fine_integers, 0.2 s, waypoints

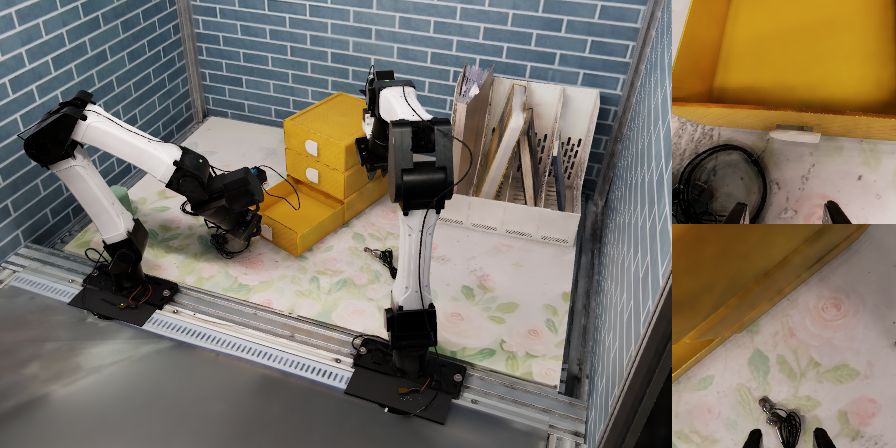R 347 -121 181, 32 21 -92, 55 -83 1, 26. L 183 114 85, 65 -7 -76, -23 -97 -11, 38. Camera -777 -466 919, 75 29 -60, 36 -93 0
34684,-12065,18077,-28525,-8653,-5675,2649,18316,11388,8475,-28966,3927,-10835,3760

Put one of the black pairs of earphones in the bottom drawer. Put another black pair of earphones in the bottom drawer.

32831,-13788,17995,-28218,-8979,-6157,3516,17318,13099,7964,-28577,3582,-8286,3214
